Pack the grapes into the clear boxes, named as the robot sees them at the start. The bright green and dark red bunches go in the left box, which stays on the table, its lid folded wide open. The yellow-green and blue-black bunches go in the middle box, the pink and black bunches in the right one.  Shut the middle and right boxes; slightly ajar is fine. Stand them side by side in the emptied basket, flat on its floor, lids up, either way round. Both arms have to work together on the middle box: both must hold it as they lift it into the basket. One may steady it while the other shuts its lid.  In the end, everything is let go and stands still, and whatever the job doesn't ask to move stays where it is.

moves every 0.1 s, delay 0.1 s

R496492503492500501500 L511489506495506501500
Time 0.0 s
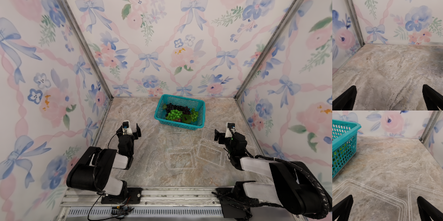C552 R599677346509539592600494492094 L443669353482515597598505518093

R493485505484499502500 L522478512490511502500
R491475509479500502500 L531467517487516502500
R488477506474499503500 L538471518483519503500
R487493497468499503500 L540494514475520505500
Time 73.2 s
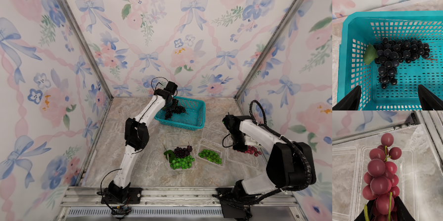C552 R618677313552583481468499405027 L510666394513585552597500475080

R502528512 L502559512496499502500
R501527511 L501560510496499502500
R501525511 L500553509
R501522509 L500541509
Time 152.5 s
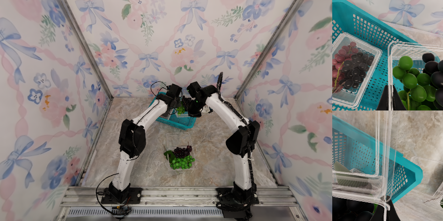C552 R541658365484597520503520402002 L519657390522574563595470502004

R495498508 L496495508
R496499505 L497495506
R498499503 L499495504
R499499503 L500496503
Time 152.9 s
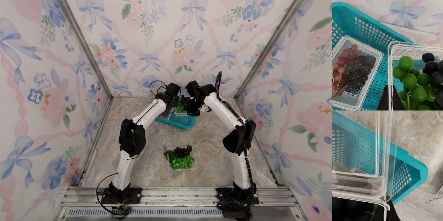C552 R540658366484597520503520402002 L518657391523574563595470502004

R499499503 L500495503
R499499503 L499495504
R499499503 L499495503
R499500503 L500496503
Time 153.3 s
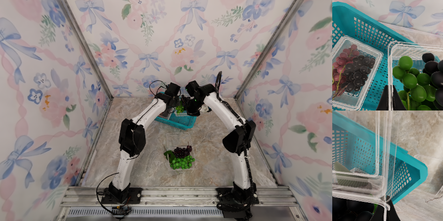C552 R540657366484597520502520402002 L518657392523574563595470501004

R500500503 L500497502
R500500502 L500497502
L501497501
L502497501
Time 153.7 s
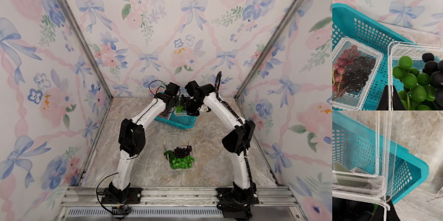C552 R540657366484597520502521402002 L518657392524574563595469500004

L501497501
L501497501
L501497501
L501497501
L501497501
L501497501
L501497501
L501498501
L501498501
L501498500
L501498500
L501498500
L501498500
L501498500
R502512500497501501500 L504512501498500500497
R504524500495502501500 L507526503496501500497
R506533501494502501500 L509537503494502500497
R507536500493503500500 L511541503494503499497
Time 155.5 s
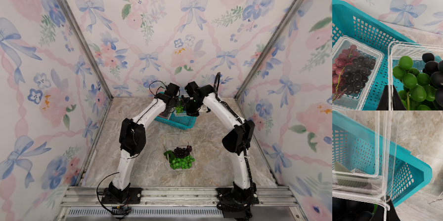C552 R540663367484597518501519402002 L519663393524576560595469501004

R504529499495502501500 L507531501496502500497
R501524499496501501500 L504525501
R500517498497500501500 L501518499
R500510498 L501510499
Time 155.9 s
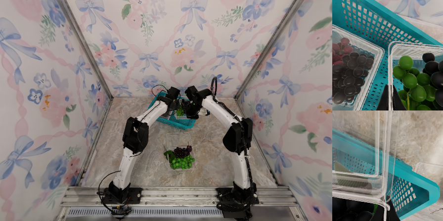C552 R541669367485598516500516401002 L520670394525578558595469500004

R500507497498500501522 L501507499
R500506497498500501522 L501506498
R500505496497500501515 L501506498
R500503497 L502508494499503503497
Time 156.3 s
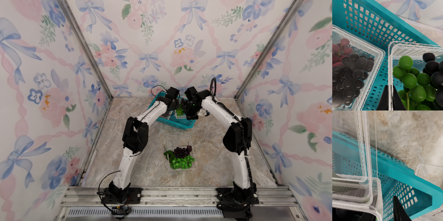C552 R541670368485597516500516401022 L520670395526576559594465503004

R501503496 L500509494499503504497
R501503496 L499508495499503504497
R502489494 L499504496500502504497
R502475492 L500501497500502503497
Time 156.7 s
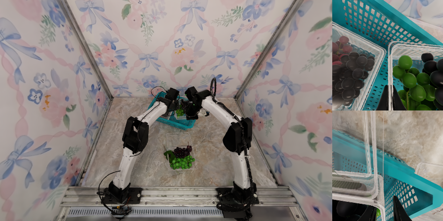C552 R541670367483597515499515401022 L520672394526577558594467502004

R503466483500500500506 L500501497
R504464473501500500506 L500500498
R505470465 L499501498
R504469459501500500510
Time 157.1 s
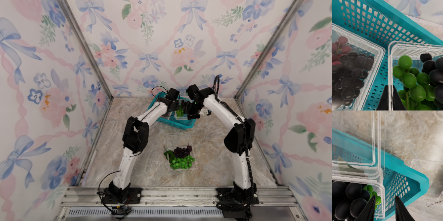C552 R543664362484598514498514401027 L521672394526578557595468500004

R501472455502500500510 L498500500
R502480450501500500506 L498499500
R500484468 L498499501
R505485472504497499500 L498499501
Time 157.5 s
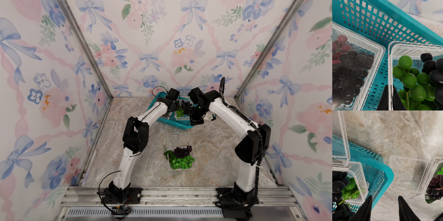C552 R544659349484598512499512401037 L520672393526578557595468500004

R509486471504493497500 L498499501
R511488467504492496500 L499499501
R516485474506485493500 L499499501
R522486482506480491500
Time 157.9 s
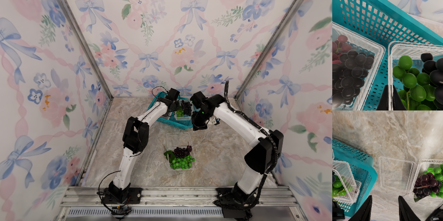C552 R546656339485598512504513401037 L520672393526578557595469500004

R528490490506475489493 L502503504501507501497
R531494493506473487493 L506507507501515502497
R533494496506472486489 L510511510501522503497
R534493499506471486493 L512515513501526503497
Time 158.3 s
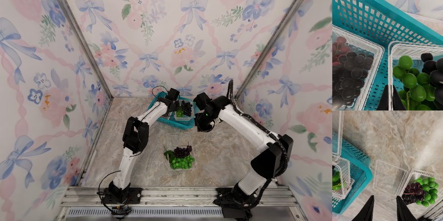C552 R552655337490599513527516405028 L521672394529578556595471491004

R533492500507471486490 L512521512500527504497
R533493501507471486493 L512525507500527505497
R530493502507470486491 L511530501500521507497
R527493504508470487494 L508536496499514509497
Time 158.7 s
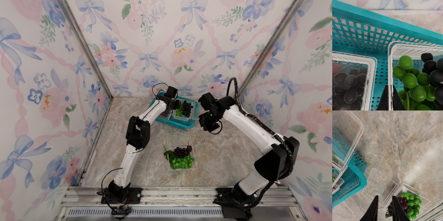C552 R561655338497599515551515416016 L524676399538577551592474471004

R524494507509470488494 L506540494499509510497
R522494510510470488500 L506541495500506510497
R519493514512470489500 L506533495500505507497
R516494517513470490500 L508524496500504504497
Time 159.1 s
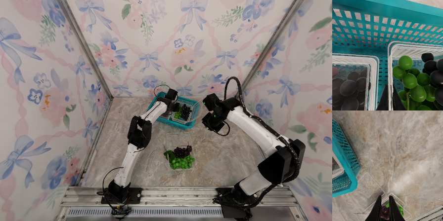C552 R567656339501598519573512433010 L523684398533580549592482466004

R513494520514471491500 L507516499500503502497
R510494523515471492500 L506511501
R506495526516471492500 L506511501
R504495527516471493500 L506510500
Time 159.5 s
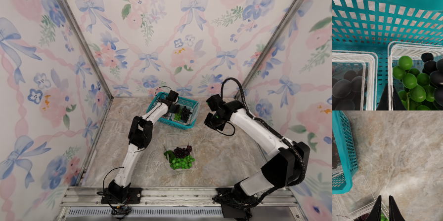C552 R570658343501596526587512452010 L523685398532581549592484465004

R501494529517471494491 L506508500
R498494531518471495491 L506504500
R494494533519471497500 L505500500
R491493534519471498500 L505498499
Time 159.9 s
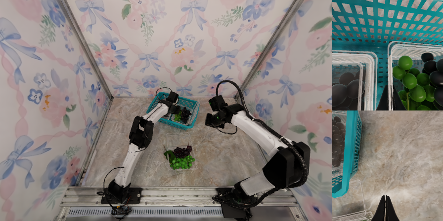C552 R572662350498593536597510480000 L524689398532581548592485465004

R489492535520470498500 L504497499
R488492535520470499500 L504497499
R487494535519470499500 L503497499
R487495535519471498500 L502498499
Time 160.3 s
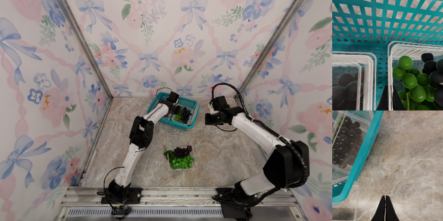C552 R571663357490589545599510503000 L524688398532581549592485464004

R486497534518472498500
R487500530515474498500
R488499526514477499500
R490496520511483499500
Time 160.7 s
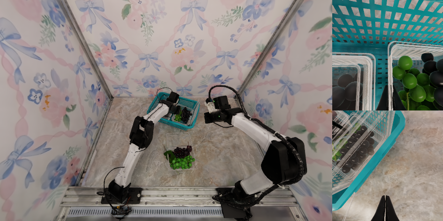C552 R569665365479583552596507529000 L525688398533581549592485464004

R490495517510486500500
R490495515509487500500
R491496516509487500500
R493496516509488500500
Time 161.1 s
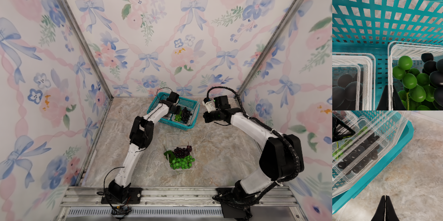C552 R568666368474581553592504539000 L525688398533581548592484463004

R492496517510488500500
R492494516509489500500
R493493513508491500500
R494492510507494501500
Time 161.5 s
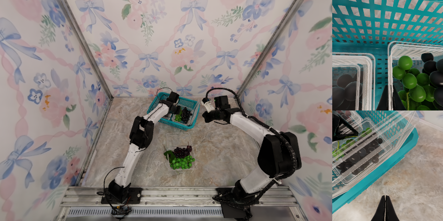C552 R568668370470579553589502546000 L525688398533581548592484463004

R494490509507495501500
R495490509506496501500
R495491508505497501500
R496492507504498501500
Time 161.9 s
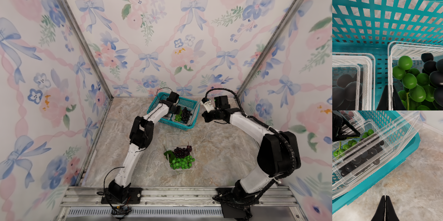C552 R567667371468578554587501549000 L525688398533581548592484463004

R497493506504499501500
R498495504
R499496503
R500498501
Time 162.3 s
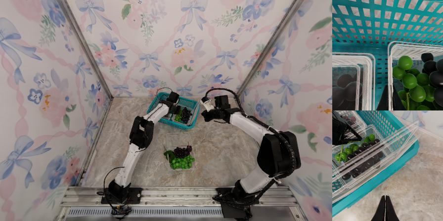C552 R566666372467576556587500550000 L525688398533581548592484463004

hold
hold
L499499501500500500514
L499499501500500500513
L499499501500500500510
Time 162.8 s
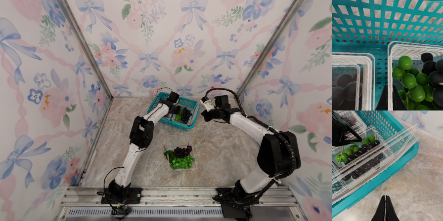C552 R566665372467576557587500550000 L525688398534581548592483463010

L497500501
L497500501
L497500501
L497500501
L497500501
L494488498
L491477495
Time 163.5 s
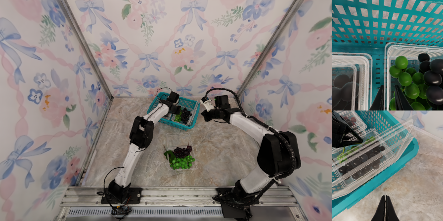C552 R566665372467576557587500550000 L525688398534581548591483463015

R486495503 L488464491
R472490506 L486451488
R469489508 L487452489
R465495507 L483455487
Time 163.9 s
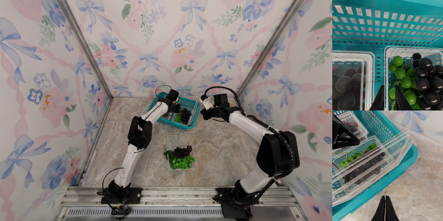C552 R560660376465573559586499551000 L524677396535580549591483463015

R470504506495502499500 L479461485
R471507507494503498500 L476463482497500503500
R469510507495503498500 L468468479497498504515
R467513507495503499500 L462475476497498505515
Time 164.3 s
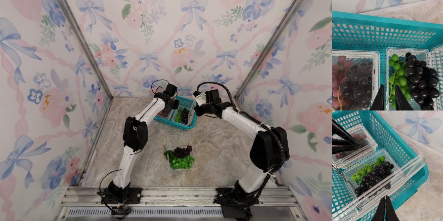C552 R551658379465573559585499552000 L519666393534580550592483464019

R467515508495503499500 L457482474497497506508
R469521509496503499500 L453488474497496507513
R471524508496504498500 L453492475497496508513
R471527508497503498500 L454494475497496508507
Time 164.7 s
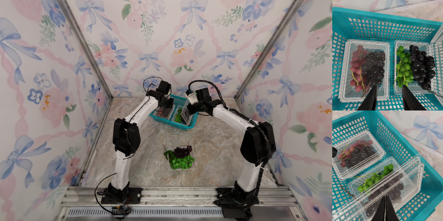C552 R539661383464574557585501552000 L506658386530581550594486468042

R480520506498503499500 L467498482497497507500
R482522506499503499500 L466497481497497506513
R482524508499503500500 L464497479497497507513
R477528511 L456497474496497508507
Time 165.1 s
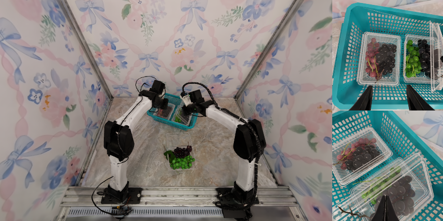C552 R533667385465575556586501552000 L497655382525583550595489471054

R480525508 L465495480497497506500
R485525504 L465494480498497506513
R489523503 L464497478497497507513
R489526504 L458499473495497508507
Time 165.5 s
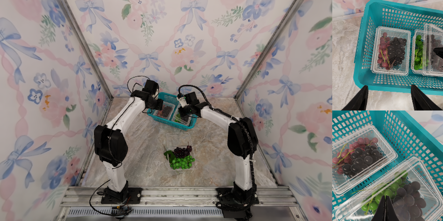C552 R529672387465575556586502551000 L487651377520583552596493474067

R491525502 L466499479496497507500
R492529500 L465498478496497506513
R493530498 L464499476496497507513
R493534498499502498500 L458499472495497507507
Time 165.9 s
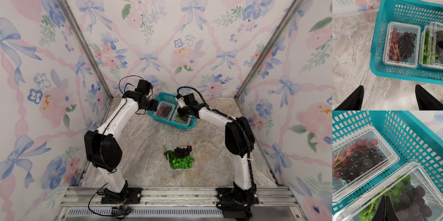C552 R527675389464574557586501551000 L478647374515584552597496478076

R495534496498502498500 L466500478495497506500
R497533493496502497500 L480503484496499505500
R499531491495501497500 L492508488495501504500
R500530490494501496500 L496511490495501503500
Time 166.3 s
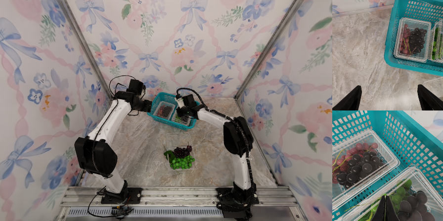C552 R526676391464571560586501551000 L469644370511584553598499481079

R500530490494501496500 L496511490495501503500
R500530490494501496500 L496510491496500503500
R500528490494501496500 L496509492496500503500
R502508490494501497500 L497505495
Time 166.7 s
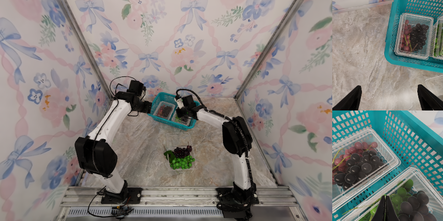C552 R525680390465572559586500550000 L468647368509586549598501481079

R503484492496500498500 L499500497
R506469489495500498500
R507456486496500498500
R507447486
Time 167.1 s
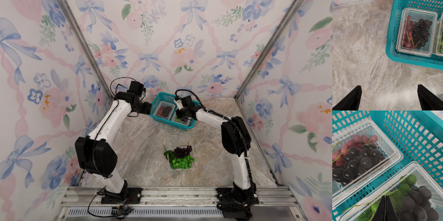C552 R526681388468577555587500550000 L467647368508587548598502481079

R508435485501500501514
R508422487505500503506
R505426494507500504500
R504426496508500505500
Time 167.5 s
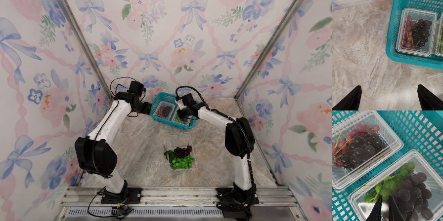C552 R529673382470581551587501550004 L467647368508587549598502481079

R509434487507500504517
R515439475504500502517
R517442470504501502509
R519447466503501502521
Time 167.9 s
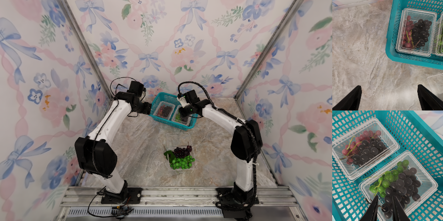C552 R531665378470581550587501550019 L467647368508587549598502481079

R520455463502501501521
R521463463501501500511
R522464463501501500521
R522463463501501500520
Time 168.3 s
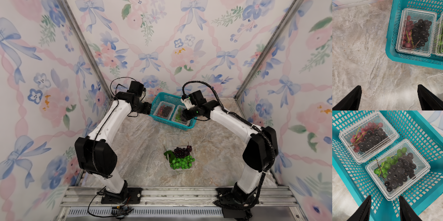C552 R537658365472584547587501549049 L467647368508587549598502481079

R521464465502501501511
R515466475503501501500
R513470479503501501521
R511472482503501501520
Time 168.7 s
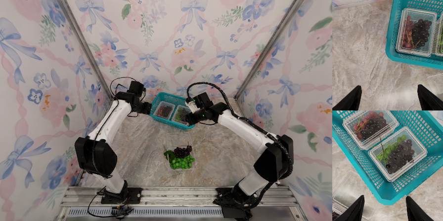C552 R541655356474585545587501549065 L467647368508587549598502481079

R512474481503501501511
R511472483503501502500
R510471486504501502500
R508472488504501503500
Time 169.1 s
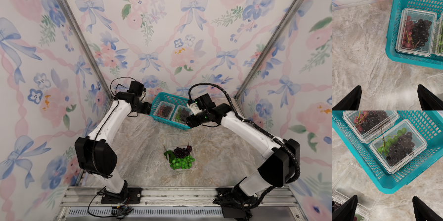C552 R544653351475587543588501548080 L467647368508587549598502481079

R508475489504501502500
R508475489504500502500
R507475489505500502500
R507475490505500503500
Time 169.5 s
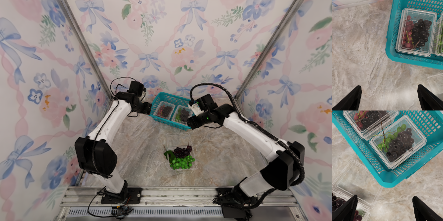C552 R545653348476588542588501548080 L467647368508587549598502481079

R505475493506500503500
R504475496506500503500
R503476498506500503500
R503477498506500503500
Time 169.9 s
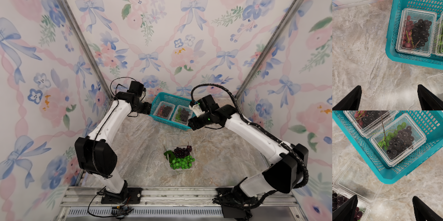C552 R546652347476588541588501548080 L467647368508587549598502481079

R503477498506500503500
R502477498506500503500
R502478499505500503500
R501485500504500502500
R500493502
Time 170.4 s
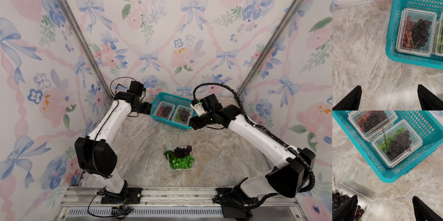C552 R547647346474585545588501548080 L467647368508587549598502481079

R500497503
R499497503
R500497503
R500497503
R500498502
hold
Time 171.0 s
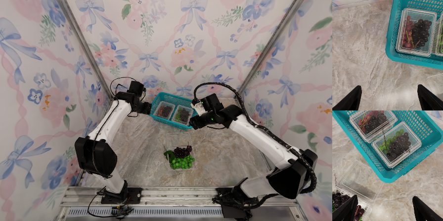C552 R547646346474585546588501548080 L467647368508587549598502481079

hold
hold
hold
hold
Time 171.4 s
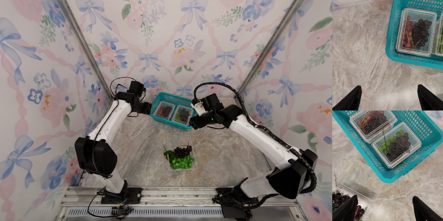C552 R547646346474585546588501548080 L467647368508587549598502481079

hold
hold
hold
hold
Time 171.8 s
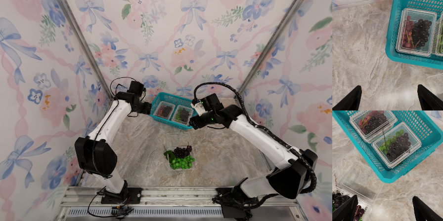C552 R547646346474585546588501548080 L467647368508587549598502481079

hold
hold
hold
hold
